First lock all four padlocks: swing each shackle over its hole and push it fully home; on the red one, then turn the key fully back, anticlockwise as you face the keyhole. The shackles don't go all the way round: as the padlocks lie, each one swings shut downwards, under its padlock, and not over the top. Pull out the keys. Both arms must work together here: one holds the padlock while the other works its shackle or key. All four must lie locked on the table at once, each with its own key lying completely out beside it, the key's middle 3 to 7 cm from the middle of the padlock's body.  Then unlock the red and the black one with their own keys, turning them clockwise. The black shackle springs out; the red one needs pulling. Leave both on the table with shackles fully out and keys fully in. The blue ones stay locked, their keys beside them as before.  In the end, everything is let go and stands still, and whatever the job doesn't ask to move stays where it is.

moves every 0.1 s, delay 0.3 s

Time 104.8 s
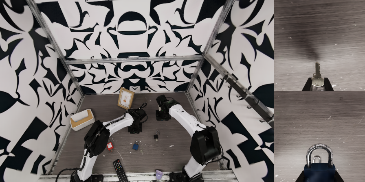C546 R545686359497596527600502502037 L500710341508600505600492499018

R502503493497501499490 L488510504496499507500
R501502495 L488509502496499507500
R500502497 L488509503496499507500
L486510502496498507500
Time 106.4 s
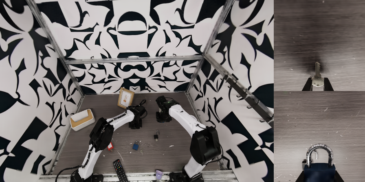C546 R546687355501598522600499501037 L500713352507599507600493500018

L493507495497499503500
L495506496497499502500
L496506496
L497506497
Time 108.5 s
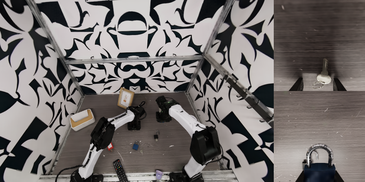C546 R546687356500598522600499501037 L496717350501600502600499502045

L505496502
L505496502
L505492502
L505489502
L505482502
L505476502
L505467502
L508459505503501497500
L509450508508504495500
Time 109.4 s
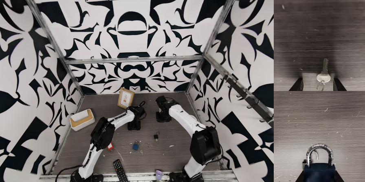C546 R546687356500598522600499501037 L495717349500600501600500502045

L506445507511507495500
L496444503516513494500
L489436502521518492500
R486505500 L484433503525521489500
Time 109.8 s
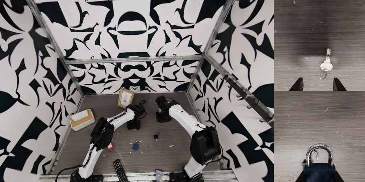C546 R546687356500598522600499501037 L494712348497600499600503502045

R472510500 L487435509528523487500
R475510501 L498449515524519488500
R473512503 L500456517522516488500
R471511506502503500490 L501461518521515488500
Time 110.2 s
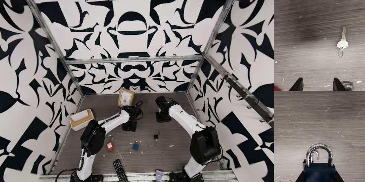C546 R544687355500598522600500502037 L486703342497600507599504488045

R464512507503504500490 L496460512521516489500
R469507508503503500490 L501457515520513489500
R469505511504504500490 L503453516522514487500
R468503513505504500490 L501454515522515487500
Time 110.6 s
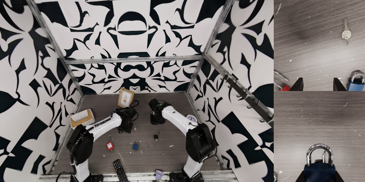C546 R533694353500598519600499505037 L479699339503599517596502473045

R462506513505504500490 L496455511522516487500
R470505510504503500490 L501456514520513487500
R471510509503503500490 L503454514520514486500
R472513510504504500490 L503455512520516485500
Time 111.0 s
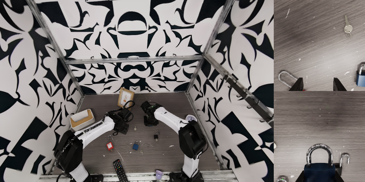C546 R523697353500598519600499504037 L474695338509597524593501464045

R467518511504504500490 L498455509521517485500
R476513510504503499490 L504456510520514486500
R484519509504503500490 L502451511522517484500
R493522511504503500490 L499450510523520483500
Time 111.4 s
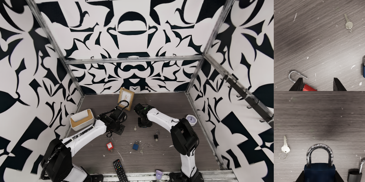C546 R512704353500598519600499504037 L467690336517594530589498454045

R498520512504504500490 L498454509521517484500
R502522508503503498490 L500450509523518484500
R503518506502502498490 L504451509523519484500
R503514506503502498490 L503453507522519485500
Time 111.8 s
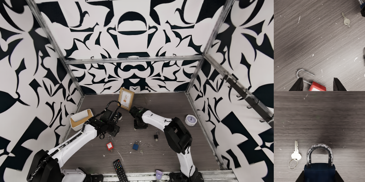C546 R506709353499598520600500505037 L462686335526590535585496447045

R503510507503502499490 L504454508521517486500
R504509506502502498490 L508456508521516487500
R504507505502502498490 L508459507520515488500
R504507504501502498490 L507460507519513489500
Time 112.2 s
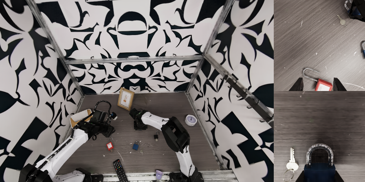C546 R506714353499598520600501504037 L456682333538585538578493438045

R505506504501502498490 L507458508519512490500
R505507504501502498490 L507459508519512490500
R505507503501501497490 L506460507519512490500
R505507503501501497490 L506461506518511491500
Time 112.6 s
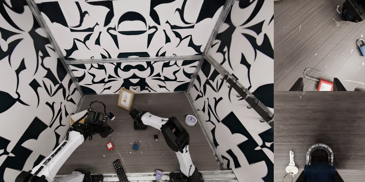C546 R506715354498598521600501503037 L454679332546581538573490432045

R505506503501501497490 L508463505517510492500
R506505503501502497490 L510465505516509493500
R506505503501502497490 L511466506516507494500
R506505503501502497490 L510467507516506494500
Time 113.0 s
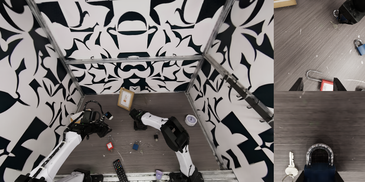C546 R506716354498598521600501503037 L452677332551577538569490429045

R505504502 L509467507516505495500
R504503502 L510467507516505495500
R502500501 L508470508515505495500
L507478508511503496500
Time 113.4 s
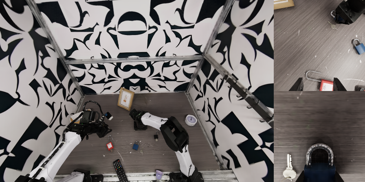C546 R506717354500598522600499503037 L452676332553576538567489427045

L504487507507502498500
L503492505504501499500
L501495504
L500496503
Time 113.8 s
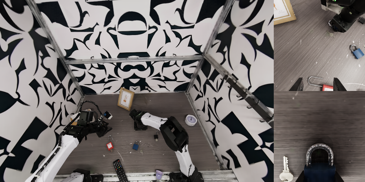C546 R507717354501597522600499502037 L453671332557570543564495424045

L500497502
L500497501
hold
hold
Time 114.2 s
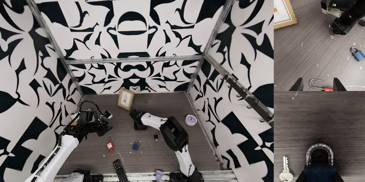C546 R507717354501597522600499502037 L454670333558568545564496423045

hold
L499502499
hold
hold
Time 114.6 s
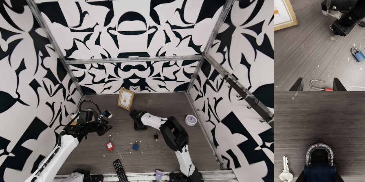C546 R507717354501597522600499502037 L454669334558568545564497423045

hold
hold
hold
hold
R500500500500499500514
hold
R500500500500499500514
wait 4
